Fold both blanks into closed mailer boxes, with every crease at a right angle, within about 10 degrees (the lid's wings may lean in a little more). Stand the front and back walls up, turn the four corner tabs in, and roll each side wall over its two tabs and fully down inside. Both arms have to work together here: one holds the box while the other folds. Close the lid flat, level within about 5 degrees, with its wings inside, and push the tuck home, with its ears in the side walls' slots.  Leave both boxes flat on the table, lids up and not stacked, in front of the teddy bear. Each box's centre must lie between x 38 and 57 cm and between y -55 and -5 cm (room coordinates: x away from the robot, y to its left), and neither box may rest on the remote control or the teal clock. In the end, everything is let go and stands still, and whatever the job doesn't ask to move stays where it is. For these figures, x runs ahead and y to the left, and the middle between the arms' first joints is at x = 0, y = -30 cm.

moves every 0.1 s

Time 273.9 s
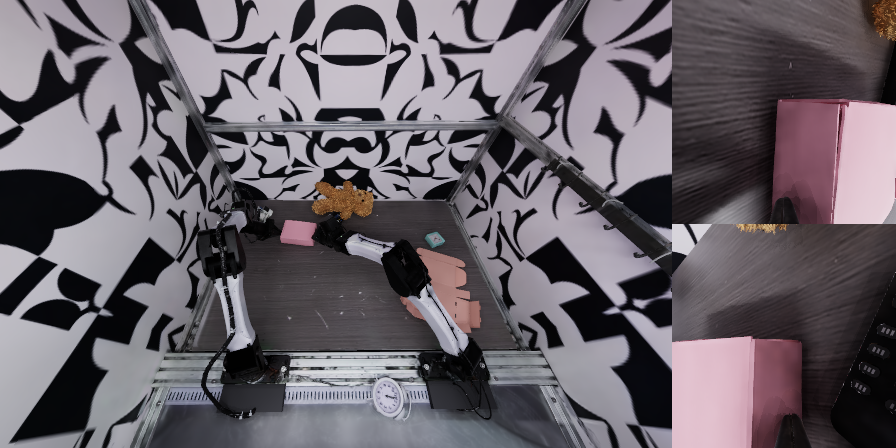C551 R477691392450564558575565492000 L437690395565570529574433496000

R498500513499496500500 L515505514498502493500
R497501503499496500500 L514506505497502492500
R497502495498495500500 L514508496496502492500
R496502494498495500500 L513507497496502493500
R496501495499496500500 L513507498497502493500
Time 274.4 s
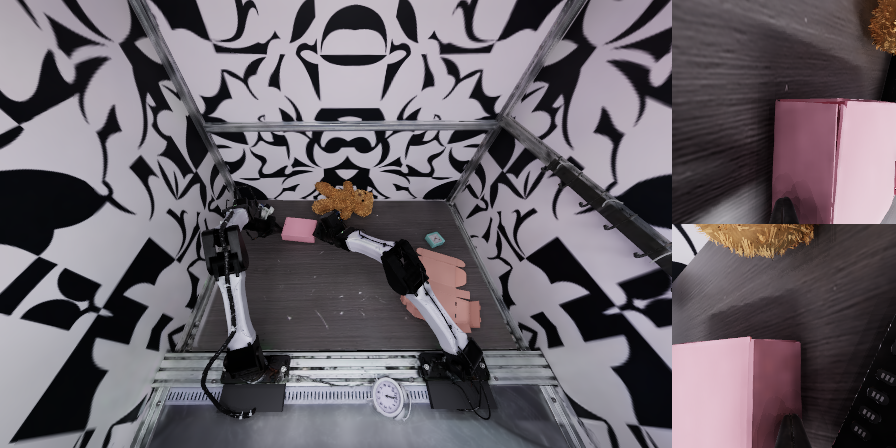C551 R478691396450564558575565492000 L438690398566570529574432496000

R496500495499496500500 L512507498497502493500
R496500496499496501500 L512506498498502493500
R495498497499497501500 L511503498499502494500
R494497497500497502500 L510499499499502495500
R493498496 L508499499499501497500
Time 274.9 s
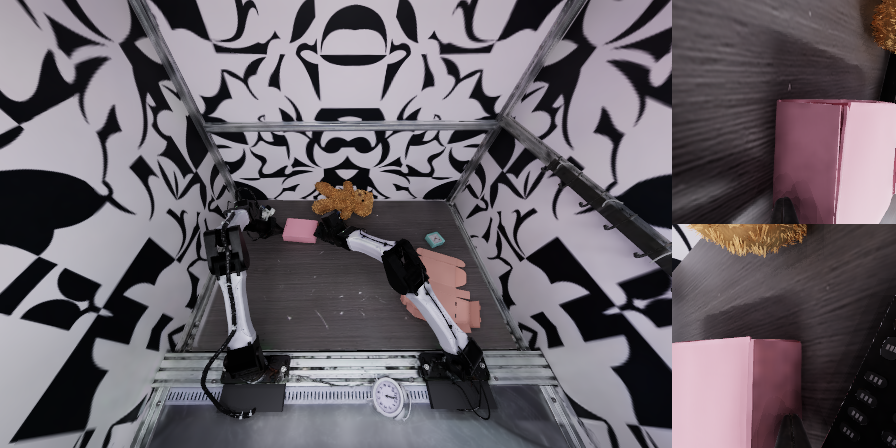C551 R479692396450566557576564492000 L439692398569568527571429497000

R493498496 L507499499
R493497496 L507499498
R493498496 L506499498
R499497496 L498498495498502498500
R504496495 L490498491497503497500
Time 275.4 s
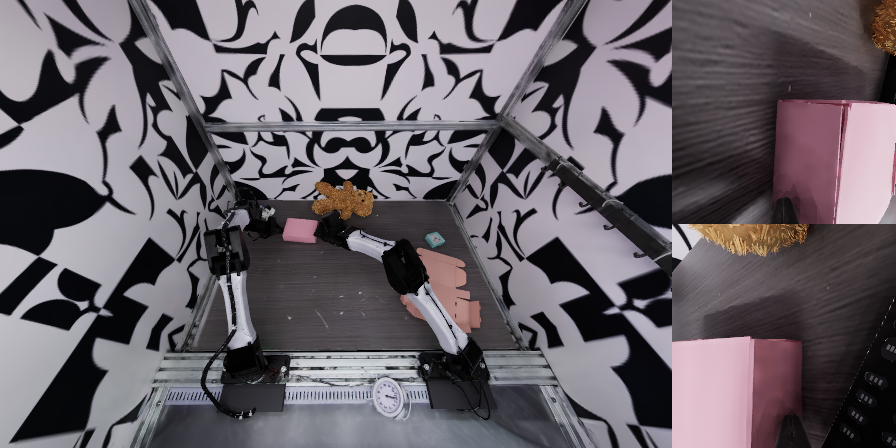C551 R479692396450566556576564493000 L439692398569567527570429497000

R509488493498498500500 L485488493497502498500
R513477491497499498500 L480480494
R517459488497500494500 L476465493500499504500
R522444487497502491500 L472455492503498508500
R519428487501503491500 L475450478504498513500
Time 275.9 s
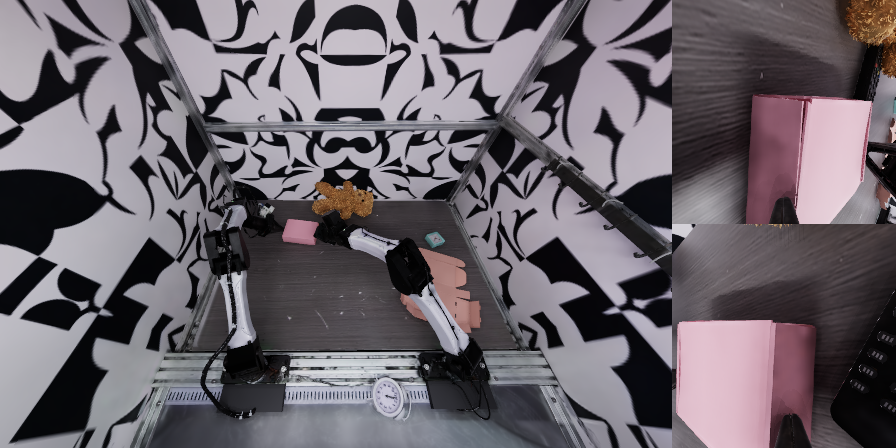C551 R478686390447569550577563494000 L440685396574564521566425499000

R517420489504504492500 L478437468507498516500
R516438495504505494500 L476444475508498516500
R515457500504505495500 L476459489509498515500
R515476503503505496500 L475484499506498513500
R519488504501506495500 L475503498502497511500
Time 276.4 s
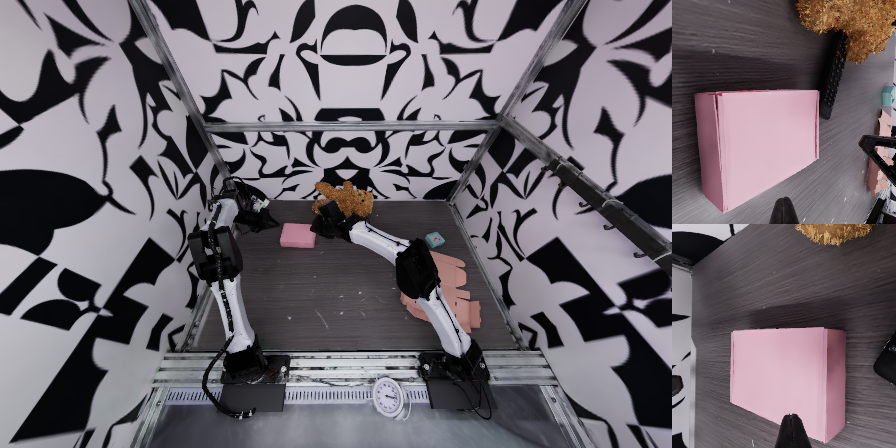C551 R476671386447568550578563498000 L439669389571566524569428494000

R522490507501507495500 L475505498501497511500
R523489508502507495500 L475505499501497511500
R520487508502507496500 L479502500502498511500
R517487507503506497500 L481501500502497509500
R513493507502504498500 L484499500502498507500
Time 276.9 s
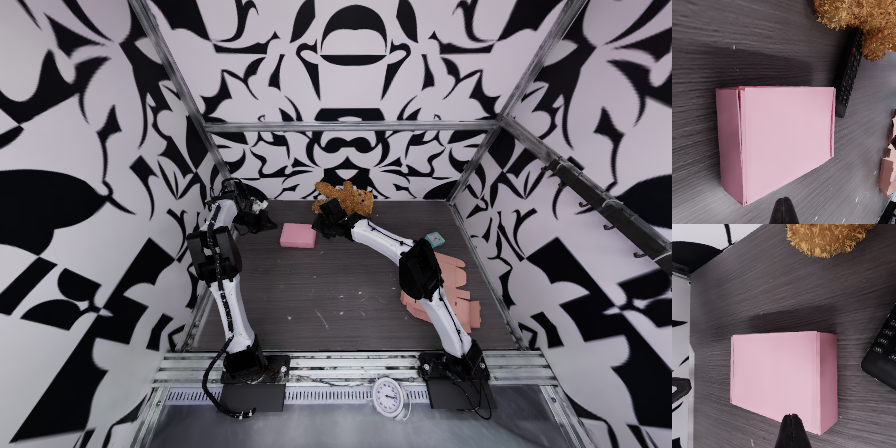C551 R480667387450569553580560496000 L436671389567570524573432495000

R509502504500503498500 L490496501502498505500
R504509502 L495494502502499503500
R501511499 L500494502
R498510498 L501496501
R498509498 L502499501
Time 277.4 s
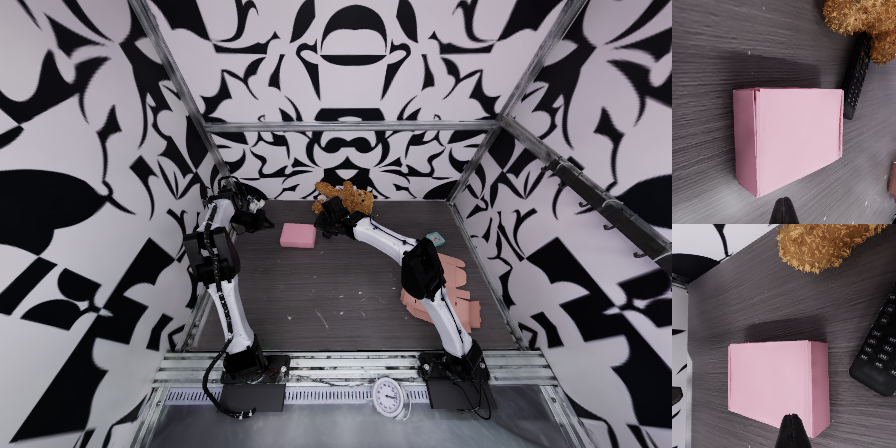C551 R482666388453569554580559494000 L433670389563573527576435495000

R498508498 L502500500
R497508499 L502500500
R498506499 L502500500
R498505500 L502500500
R498505500 L502500500
R498505500
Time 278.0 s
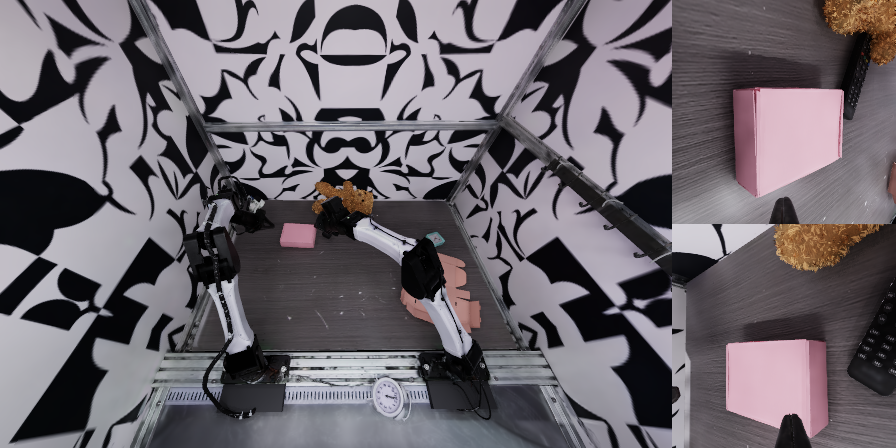C551 R482667388453570554580559494000 L433670389563573527576435495000

R498505500
R498505500
R498502500
hold
R499497501
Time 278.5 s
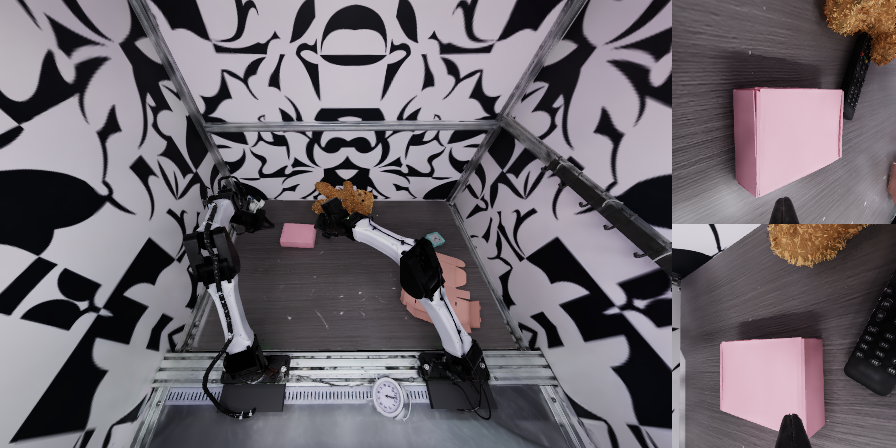C551 R482669388453571553581558494000 L433670389563573527576435496000

R499496501
R530495484499504489514 L506500485500500503514
R561494467498507478508 L511500470499500505507
R584487453497510471509 L516498454498500507506
R589465450500509471500 L517492452499500508500
R584461455504509474509 L515493459500500508500
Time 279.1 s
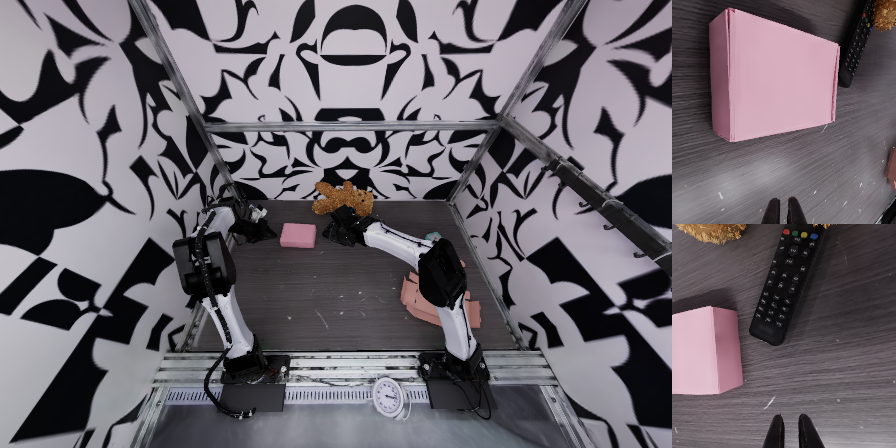C551 R504670374477583550592536483012 L439668373561575524578437498007

R583476454503508474507 L512499465498500507500
R584497451500508471509 L509505470497500506506
R584508448497508469506 L508508470496499506506
R584508447497508469509 L509508468496499506505
R585503448498508470507 L509505468497499507500
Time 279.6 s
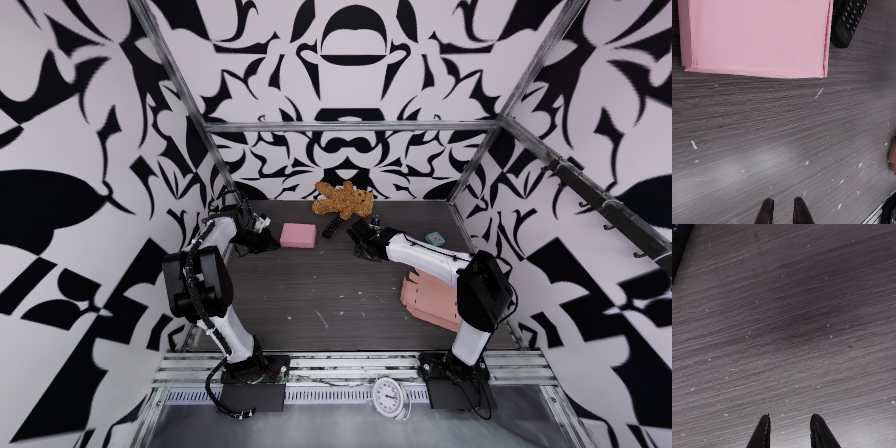C551 R532671355508587548597505475026 L444667359558579521581441500014

R586499448499508470510 L509503468497500507500
R586499449500509470506 L509504468497500506500
R582503448498508472509 L509505468496500506506
R578506448497507473506 L510506467496500505506
R556502463498505480500 L506506478497500504500
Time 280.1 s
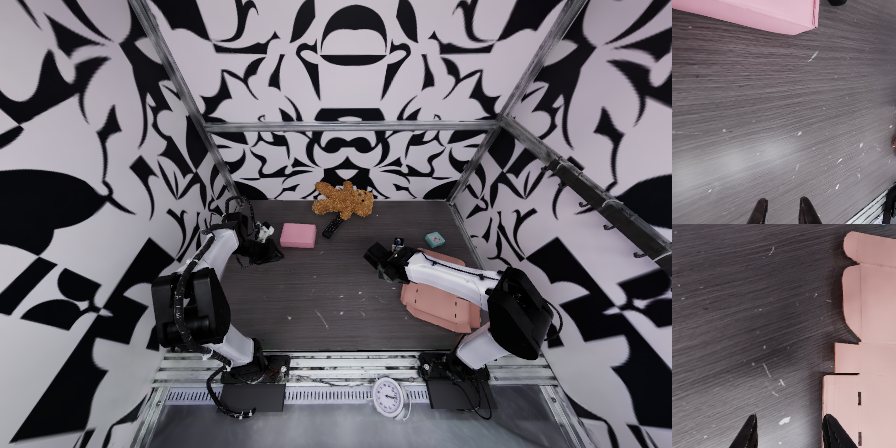C551 R558675336536583542592477467039 L450665347555581519583444500020

R536496479500503486500 L502507488497500504500
R520491491502501491500 L498509496497499503500
R516491493502500493500 L497511497497499503500
R515492493501500493500 L497510497497500503500
R515493493501500493500 L498510497497500503500
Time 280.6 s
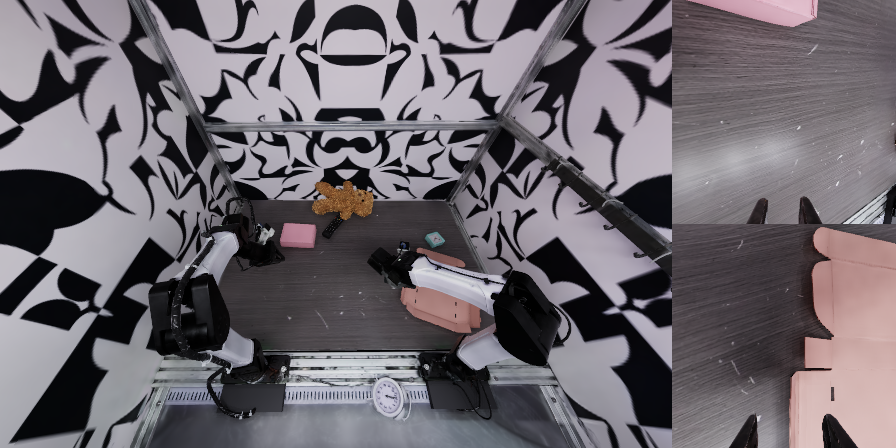C551 R563674334541581542590472466039 L450665345553582519584446500020

R513495493500500494500 L498509497498500502500
R509497494499500495500 L499508498
R505499496 L499505499
R502500499 L499502501
L500502501
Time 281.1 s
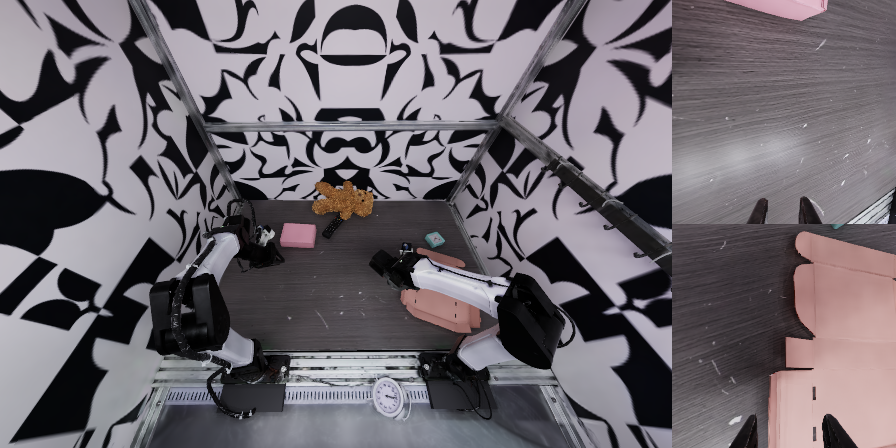C551 R565673332545579542588468466039 L449666344552584518585447501020

hold
hold
hold
hold
hold
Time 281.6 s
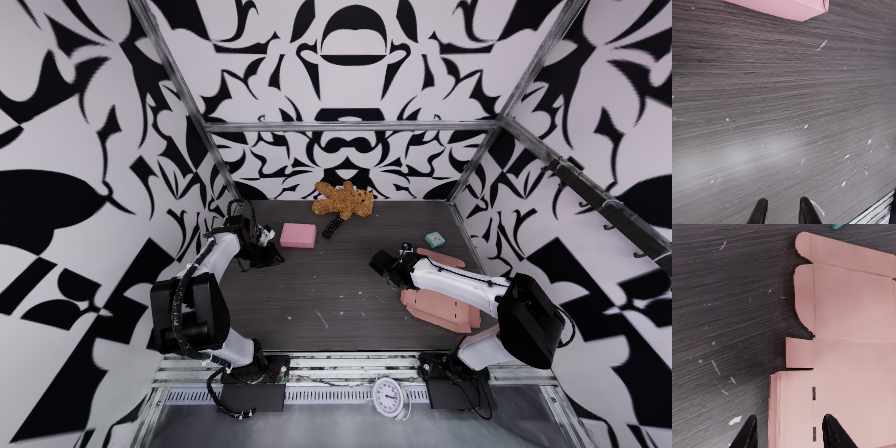C551 R566673332545579542588468466039 L449667344552584518585447501020

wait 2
R494516505501501501500
R490532509502501501500
R495541506
R502541501501500500500
R505528498501500500489
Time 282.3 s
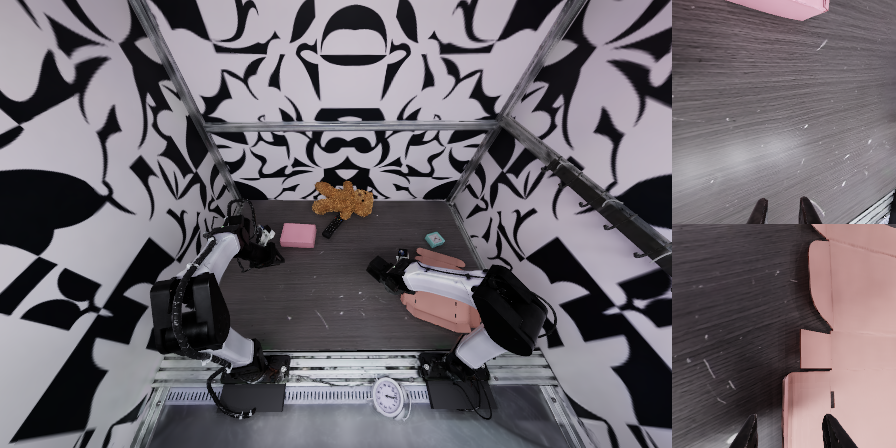C551 R566684332546579540588466466037 L449667344552584518585447501020

R505520499500500500489
R503513501500500500465
R503509501500500499471
R502506501500500499489
R501505501
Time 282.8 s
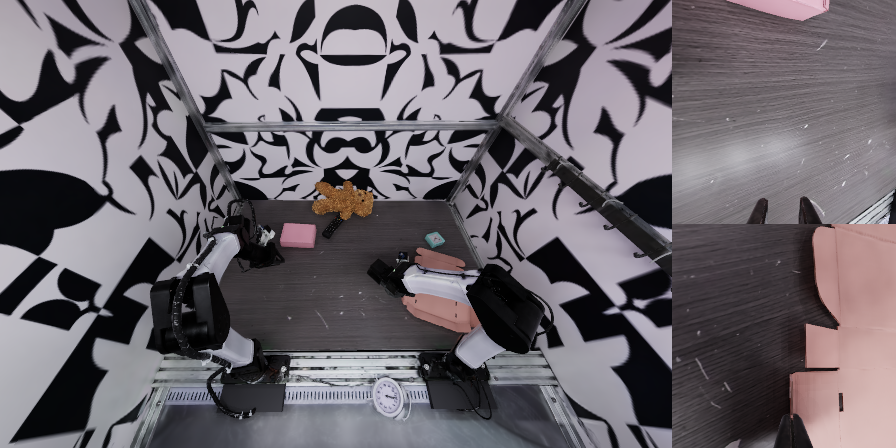C551 R566687331546579541588466466001 L449667344552584518585447501020

R501505501
R502504501
R501503501
R502502501
R502502500
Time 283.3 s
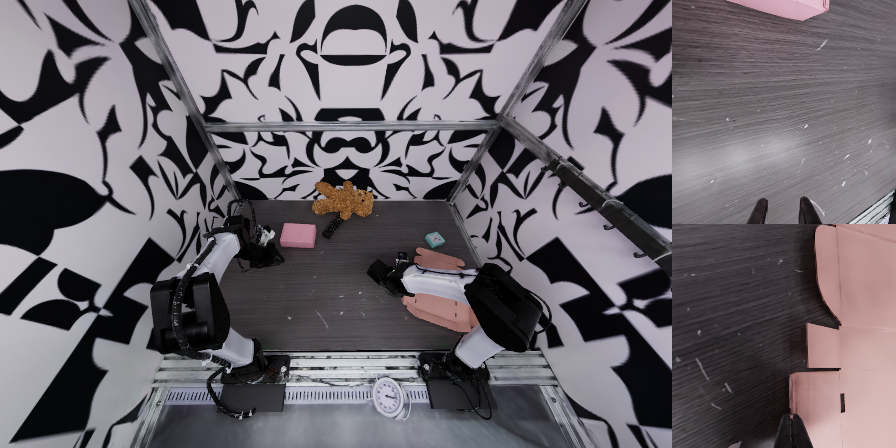C551 R566688331546579541588466466001 L449667344552584518585447501020

R502502500
R502502500
R502502500
R502502500
R502502500
R494499497
R486496493499500499500
R473495492499499499500
R461496491499497501500
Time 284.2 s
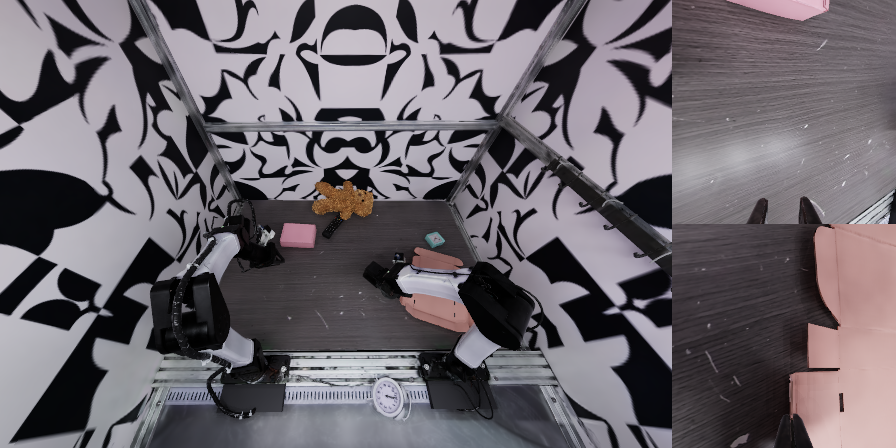C551 R563688331548577542587463469001 L449667344552584518585447501020

R452495493499496502500
R448495493499496503500
R444495495499496503500
R443495494498495502500
R443495495498494502500
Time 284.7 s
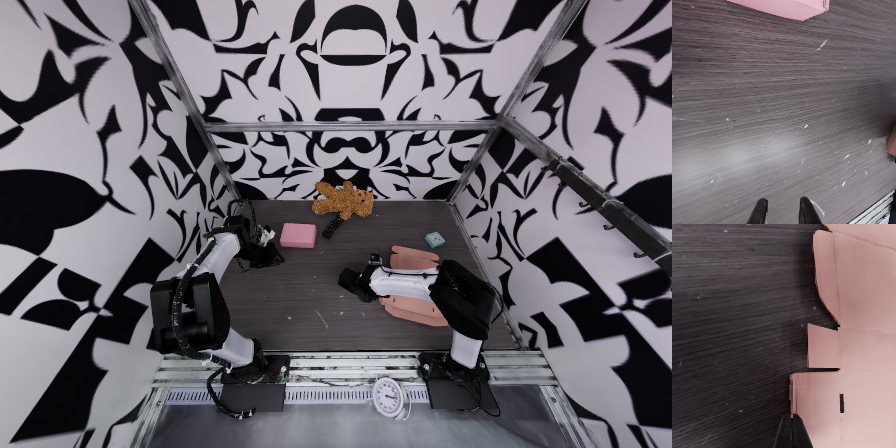C551 R541688331543577548590464477001 L449667344552584518585447501020

R443496495497494501500
R444495497497494501500
R445495499496494500500
R449496501496494500500
R452496502496493500500
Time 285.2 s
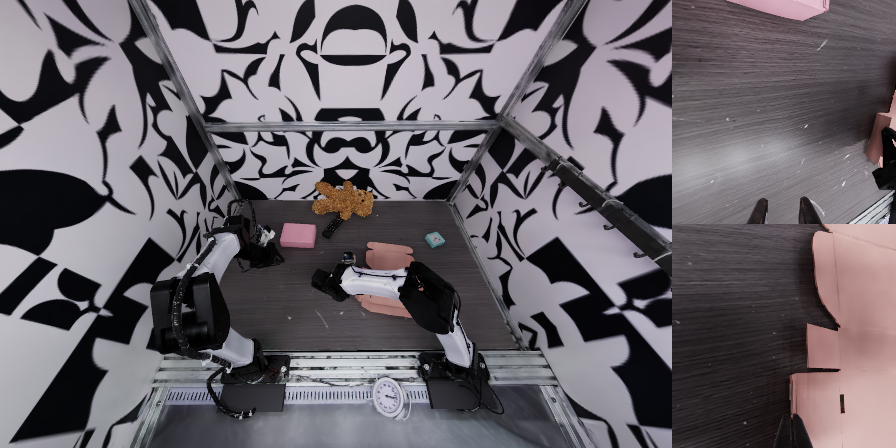C551 R521688334539576552592464484001 L449667344552584518585447501020

R457496503496493500500
R460496504496493500500
R464496504497494501500
R468496504497496502500
R479496500497497501500
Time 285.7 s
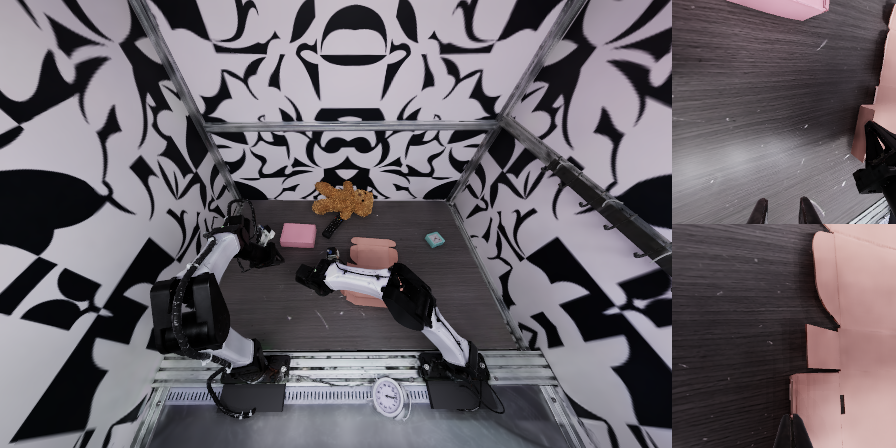C551 R506688340534577554593465490001 L449667344552584518585447501020

R487496496497498501500
R494497492497498500500
R495497492497498500500
R495497492497499500500
R495497492497499501500
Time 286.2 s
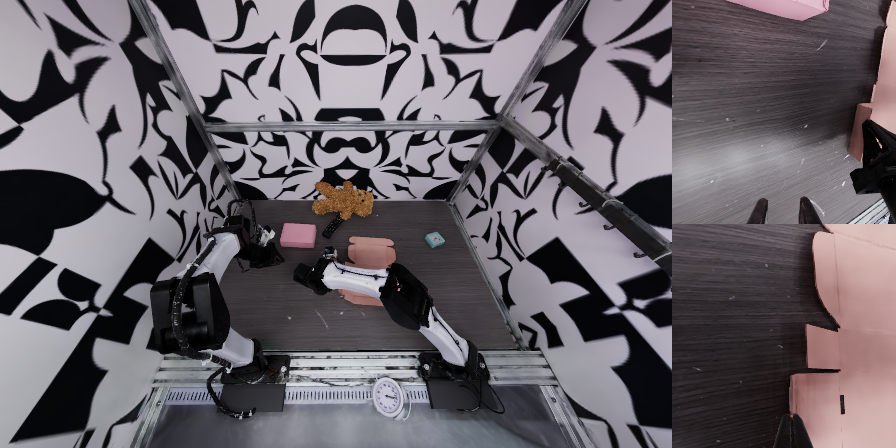C551 R504688341534577554593465491001 L449667344552584518585447501020

R496497492497499501500
R497497494
R498497497
R499497499
R499497500
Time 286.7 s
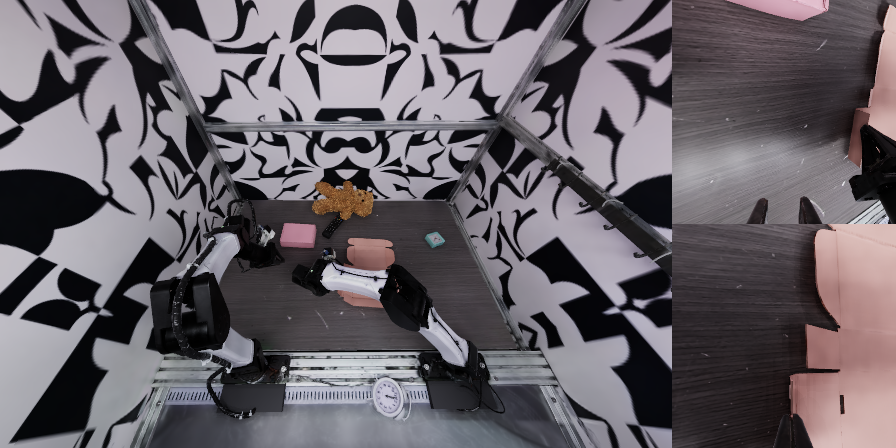C551 R503688339533578553594465493001 L449667344552583518585447501020

R500498500
R500497501
R500498501
R500498501
R500498501
R500498501
R500498501
R500498501
R500498501
R500498500
R500498500
R500498500
R500498500
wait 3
R500498500500500500524
R500499501500500500524
R500499501500500500517
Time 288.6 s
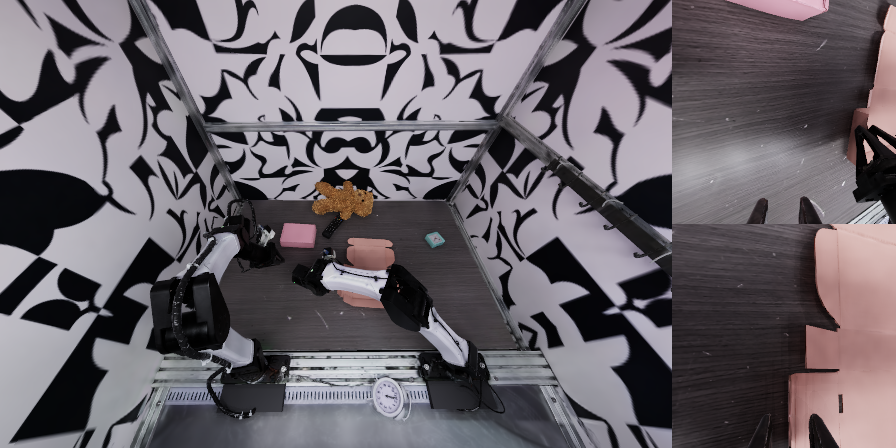C551 R502688339533579552594466493023 L449667344552583518585447501020

hold
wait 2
R501487490500501497500
R502475479499502495500
R485466475499501501500
R469466473500499508500
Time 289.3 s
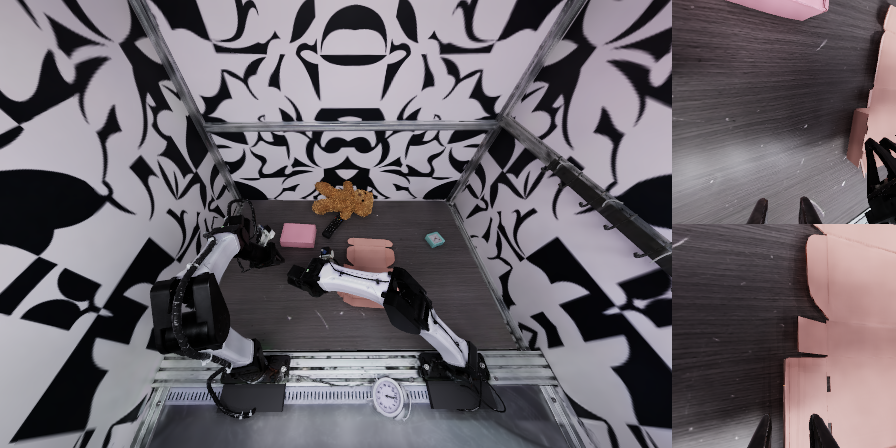C551 R501682336533579552593465493023 L449667344552583518585447501020

R487468484498497524494 L514501503499499501500
R514473495495496538494 L528502506499497502500
R549471502493496542488 L541503507499497502500
R552462513495497547492 L542503507499497504500
R533476513498488539494 L546502509500496505507
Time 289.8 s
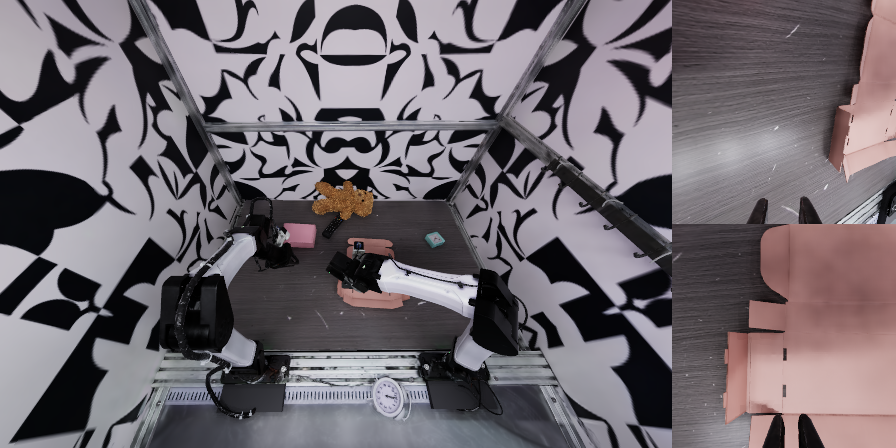C551 R517668329504589546600499494010 L463668344553584513584446501020

R517496506498478527500 L552501510501496506507
R506512501498471519500 L559503510501497506506
R505517498498468517500 L561504511500498506500
R510512498500469518500 L561502515501497505505
R510504499501469520500 L562498519503497505500
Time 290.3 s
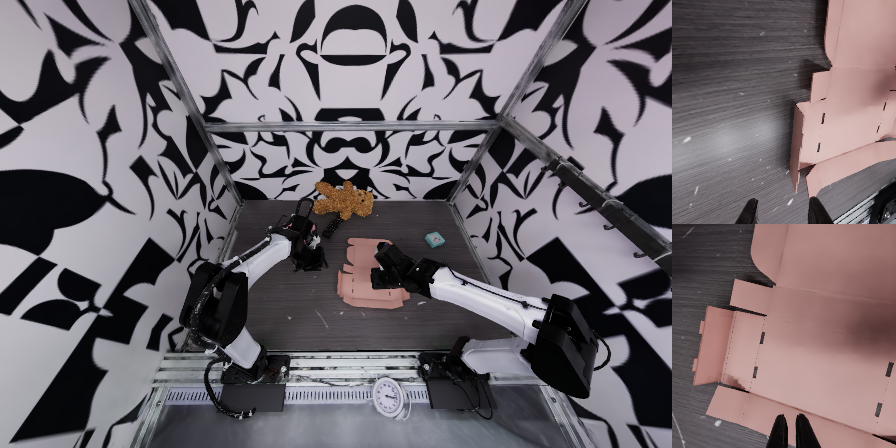C551 R535670328470588536595526516007 L491672341549587504587451499031

R515504504502475518493 L564495518505500504505
R522507508501481516493 L566495517505502503500
R511507506502486511500 L544495516505500502500
R498503503502489508500 L520494516506498502500
R485499501504490506500 L502493514506496502500
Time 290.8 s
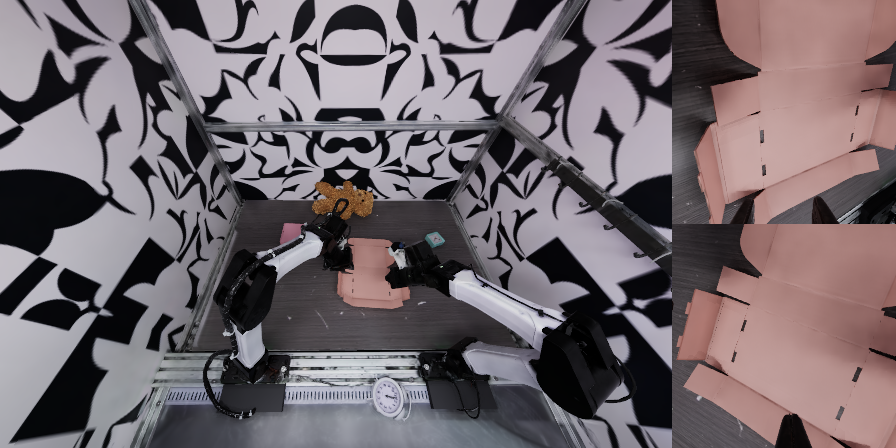C551 R545672329456584530589537527000 L512674340547588500588453493034

R486498503504493506500 L496491517506496502500
R489499503503495505500 L497491516506496501500
R490500503503496504500 L498491515506497501500
R492501503502497503500 L498492513505497501500
R494502503501498502500 L499494510504498500500
